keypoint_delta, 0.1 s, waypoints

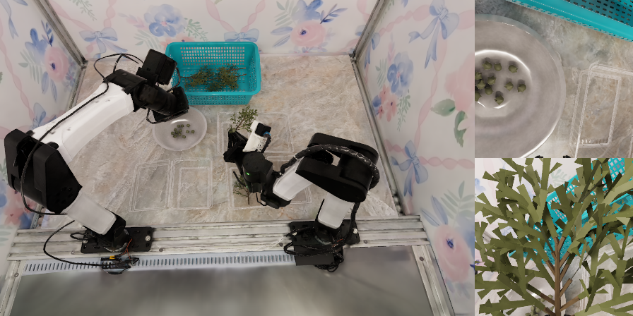R -11 702 448, -36 8 93, 74 63 23, 7. L -164 664 507, 27 87 41, 91 -37 19, 13. Camera 838, 0 89 46, 100 0 0

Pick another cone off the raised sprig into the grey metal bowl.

R500500500505504502495496498 L474502506492501502516491510
